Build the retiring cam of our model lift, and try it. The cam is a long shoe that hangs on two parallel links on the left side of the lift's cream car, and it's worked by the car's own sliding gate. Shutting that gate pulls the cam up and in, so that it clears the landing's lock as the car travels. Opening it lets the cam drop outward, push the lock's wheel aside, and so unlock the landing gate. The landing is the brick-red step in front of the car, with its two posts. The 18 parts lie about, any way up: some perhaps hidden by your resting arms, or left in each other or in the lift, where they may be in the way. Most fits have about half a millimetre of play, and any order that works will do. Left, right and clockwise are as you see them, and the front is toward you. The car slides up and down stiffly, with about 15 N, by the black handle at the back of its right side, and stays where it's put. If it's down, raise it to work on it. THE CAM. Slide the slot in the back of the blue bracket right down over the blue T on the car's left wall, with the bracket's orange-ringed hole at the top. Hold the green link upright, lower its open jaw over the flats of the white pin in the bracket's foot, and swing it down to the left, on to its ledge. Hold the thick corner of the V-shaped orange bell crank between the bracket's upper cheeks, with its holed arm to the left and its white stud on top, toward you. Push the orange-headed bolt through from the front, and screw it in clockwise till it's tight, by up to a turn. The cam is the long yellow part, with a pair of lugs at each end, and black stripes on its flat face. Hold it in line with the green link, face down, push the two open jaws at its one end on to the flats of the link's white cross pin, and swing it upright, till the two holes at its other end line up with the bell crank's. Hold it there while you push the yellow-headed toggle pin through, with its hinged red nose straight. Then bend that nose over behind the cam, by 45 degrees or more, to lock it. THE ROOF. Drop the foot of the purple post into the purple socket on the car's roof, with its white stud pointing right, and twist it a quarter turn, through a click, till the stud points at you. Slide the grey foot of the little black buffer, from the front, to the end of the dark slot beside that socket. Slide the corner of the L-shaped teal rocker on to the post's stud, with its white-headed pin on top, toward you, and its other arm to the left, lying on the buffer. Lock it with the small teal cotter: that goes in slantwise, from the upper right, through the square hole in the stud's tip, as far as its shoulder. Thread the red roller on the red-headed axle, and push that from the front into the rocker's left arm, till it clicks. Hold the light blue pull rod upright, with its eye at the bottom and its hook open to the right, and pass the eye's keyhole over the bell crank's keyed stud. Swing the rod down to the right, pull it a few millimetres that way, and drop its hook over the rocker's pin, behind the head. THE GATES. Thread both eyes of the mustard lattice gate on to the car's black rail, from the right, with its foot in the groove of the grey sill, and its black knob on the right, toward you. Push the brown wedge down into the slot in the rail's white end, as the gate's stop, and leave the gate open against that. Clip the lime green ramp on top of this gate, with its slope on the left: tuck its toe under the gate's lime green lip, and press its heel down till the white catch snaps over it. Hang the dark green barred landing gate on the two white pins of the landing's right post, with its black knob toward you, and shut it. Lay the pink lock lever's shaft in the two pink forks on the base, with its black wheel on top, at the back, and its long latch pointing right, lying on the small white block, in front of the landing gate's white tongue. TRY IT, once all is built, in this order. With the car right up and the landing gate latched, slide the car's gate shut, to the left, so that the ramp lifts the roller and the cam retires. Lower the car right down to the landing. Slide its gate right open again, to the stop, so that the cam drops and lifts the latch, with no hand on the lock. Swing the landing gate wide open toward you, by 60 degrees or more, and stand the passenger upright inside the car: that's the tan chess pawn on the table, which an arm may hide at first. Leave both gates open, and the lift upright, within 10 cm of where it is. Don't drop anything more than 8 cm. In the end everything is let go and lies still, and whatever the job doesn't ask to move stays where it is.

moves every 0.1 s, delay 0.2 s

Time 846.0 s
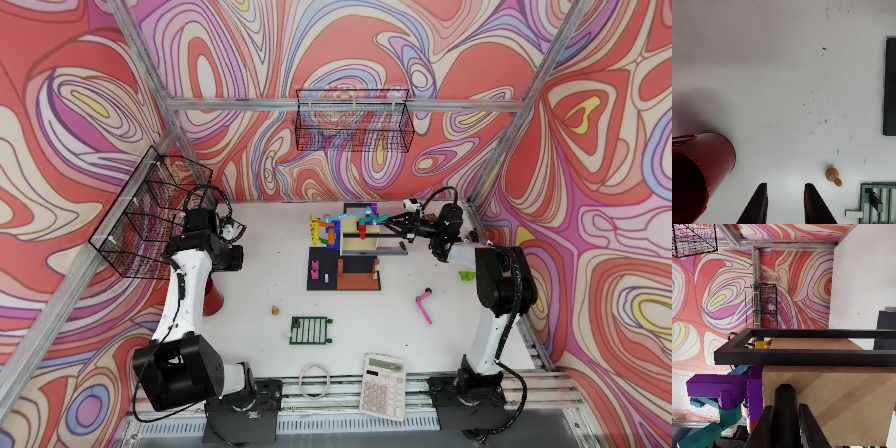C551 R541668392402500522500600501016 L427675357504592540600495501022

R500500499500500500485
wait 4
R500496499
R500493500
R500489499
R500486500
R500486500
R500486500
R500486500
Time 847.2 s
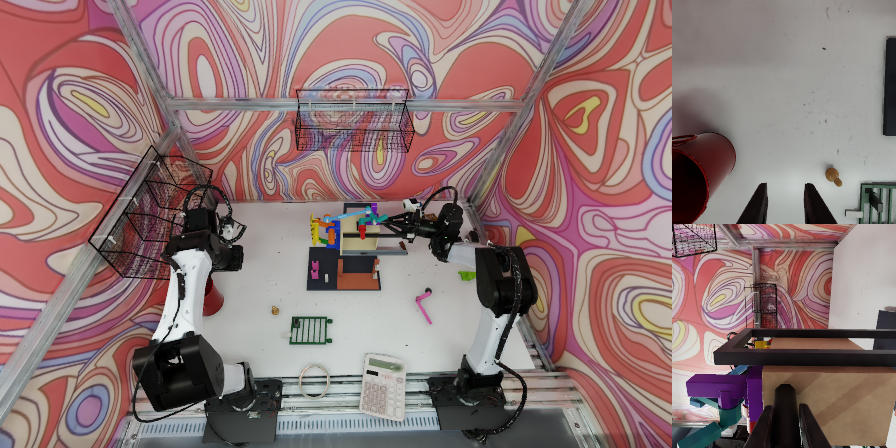C551 R541668392402500522500600501016 L427675357504592540600495501022

R500486500
R500489500
R501493500
R501495500
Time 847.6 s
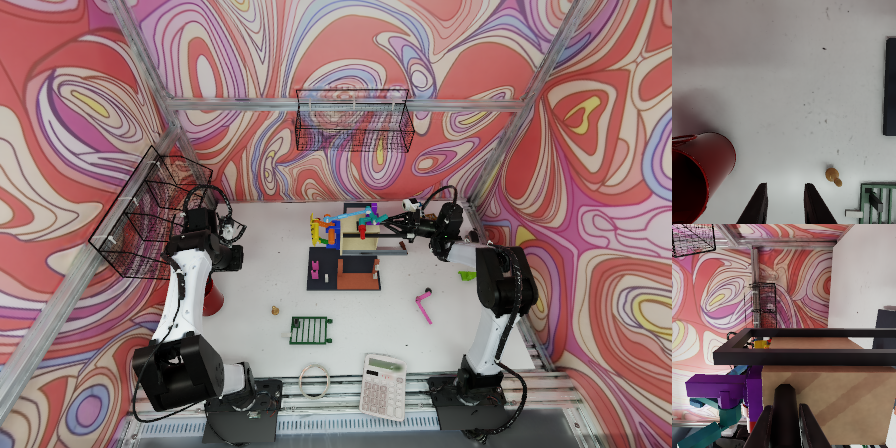C551 R541668392402501521501600500016 L427675358504592540600495501022

R501494500
R500494500
R500494500
R500494500
R501494500
R501495500
R500495500
R500495499
R500495500
R500495500
R500495500
R501495500
R501495500
R500495500
R500495499
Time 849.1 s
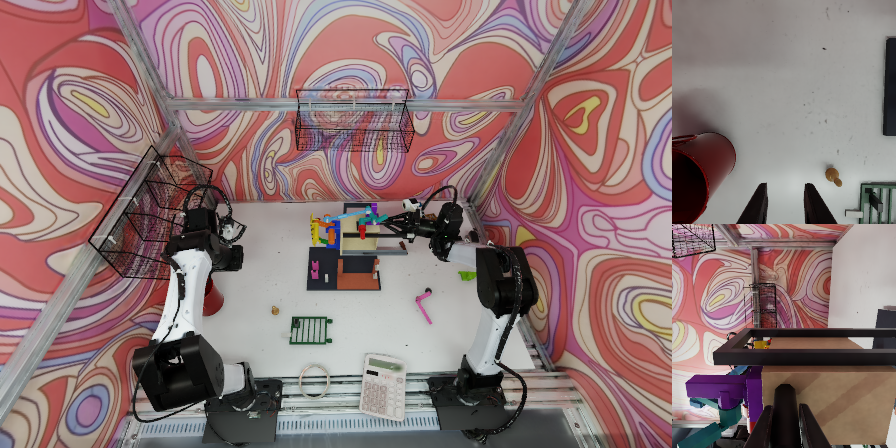C551 R541668392402501522501600500016 L427675358504592540600495501022

R500496499
R500491500
R500487500
R500483500500499500490
R501479500
R500479500
R500480500
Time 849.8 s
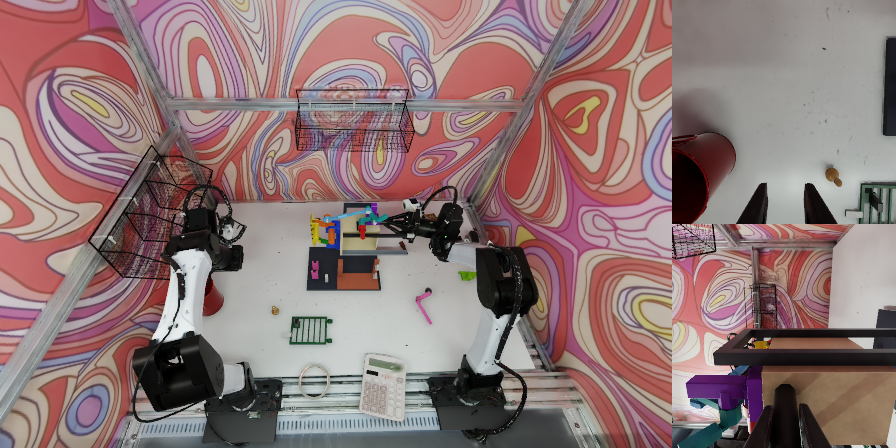C551 R541668392402501522501600499016 L427675358504592540600495501022

R499483500
R500483500
R500487500
R500490500
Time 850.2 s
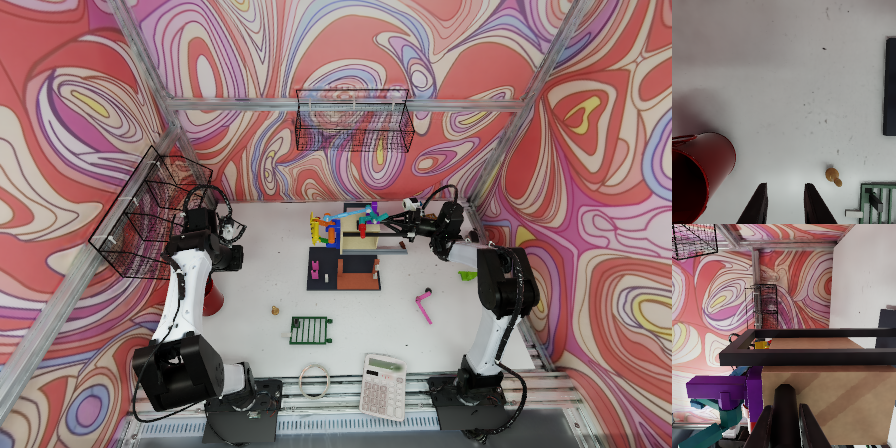C551 R541667392402501522501600498016 L427675358504592540600495501022

R499493499503499500490
R499496500504499500490
R499499500504499500490
R500499500504499500490
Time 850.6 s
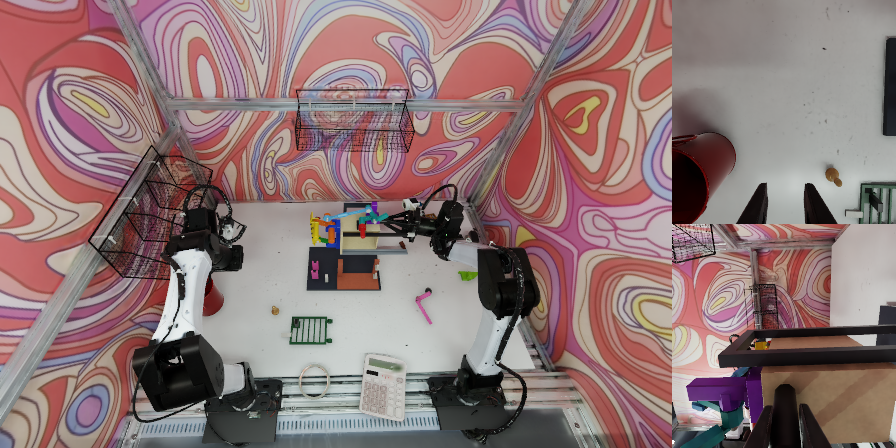C551 R541667392402502522501600496016 L427675358504592540600495501022

R500499500504499500490
R500499500504500500490
R499499500504499500490
R499499500504499500490
R500499500504500500534
R500499500504500500534
R500501499505499499526
R499515499
R499515499
R499515499
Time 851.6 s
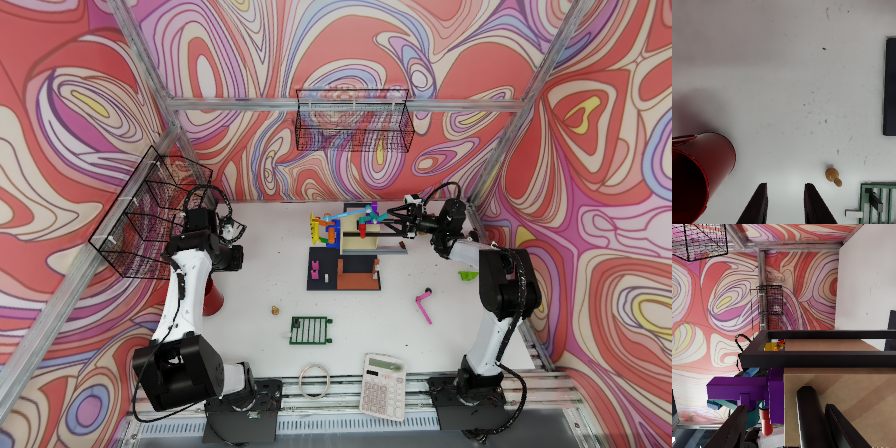C551 R541663392403499522499600499050 L427675358504592540600495501022

R500515499
R500514499497499499500
R500514500496499500500
R500514500495500500500
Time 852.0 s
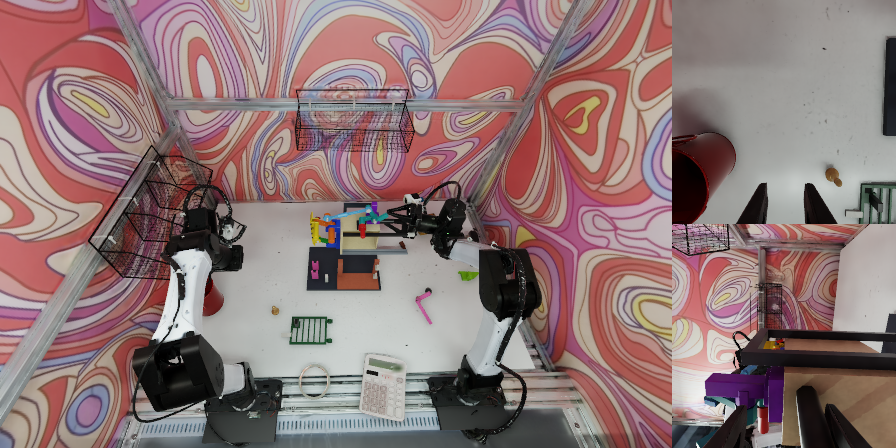C551 R541663392402499522500600504050 L427675358504592540600495501022

R500514500495500500500
R500513500494500500500
R500513500494500500500
R500511500495500500500
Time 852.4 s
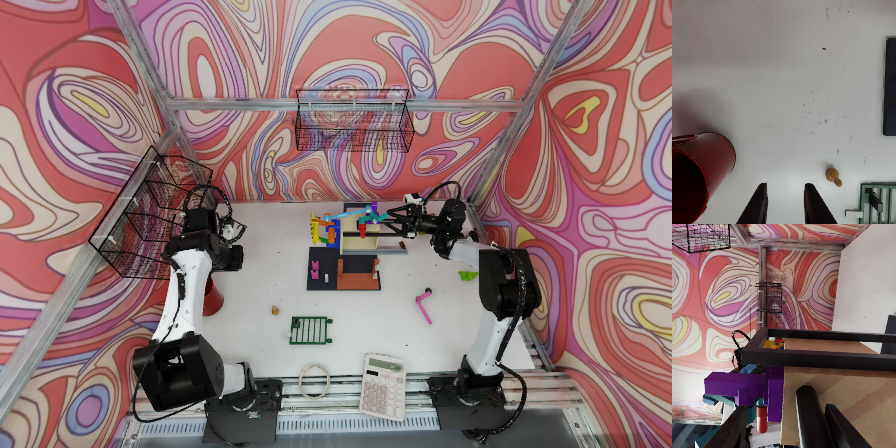C551 R541663392402499522500600505050 L427675358504592540600495501022

R500507500496500500500
R500503500
hold
hold
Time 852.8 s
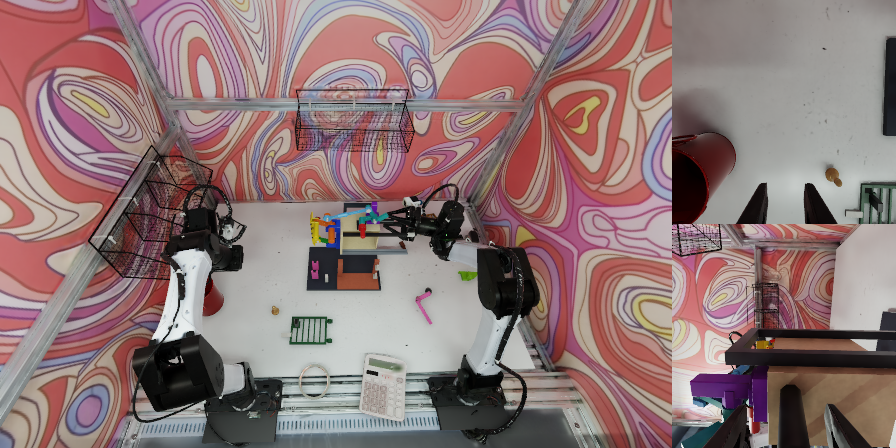C551 R541666392402500522501600502050 L427675358504592540600495501022

R505500499
R510500498
R514500496499503500500
R516498496500506500500
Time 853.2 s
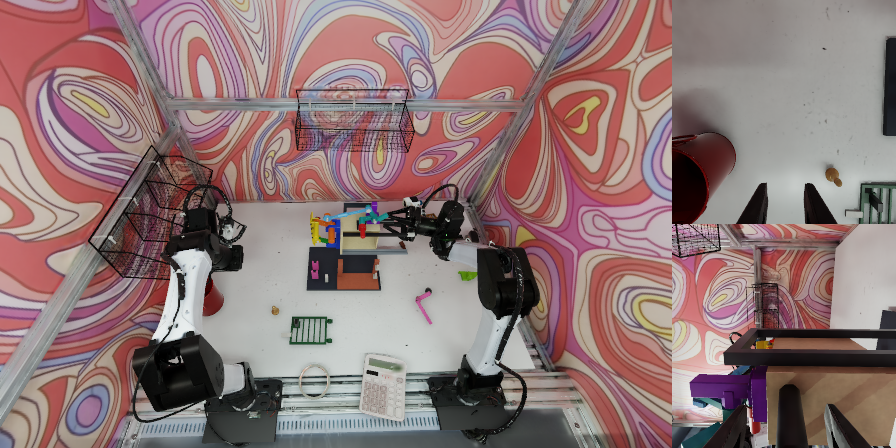C551 R541667392402500521500600500050 L427675358504592540600495501022

R515495496501507500500
R509486496504505500500
R508480497506506500500
R509481498506507500500
